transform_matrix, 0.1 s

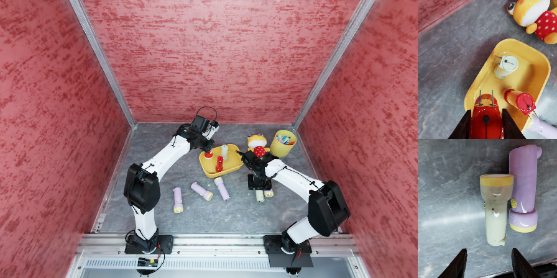R 230 -199 88, 2 -18 -98, -8 -98 18, 47. L 419 43 194, 46 -39 -80, -64 -77 1, 31. Camera -114 61 901, 63 -2 -78, 0 -100 2
right matrix: 0.996 -0.083 0.022 0.230 -0.077 -0.981 -0.180 -0.199 0.037 0.178 -0.983 0.088; gripper: 0.047
left matrix: 0.616 -0.642 0.457 0.419 -0.510 -0.767 -0.389 0.043 0.600 0.006 -0.800 0.194; gripper: 0.031

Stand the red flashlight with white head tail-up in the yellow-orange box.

right matrix: 0.996 -0.078 0.040 0.233 -0.067 -0.974 -0.216 -0.204 0.056 0.212 -0.976 0.087; gripper: 0.046
left gripper: 0.000
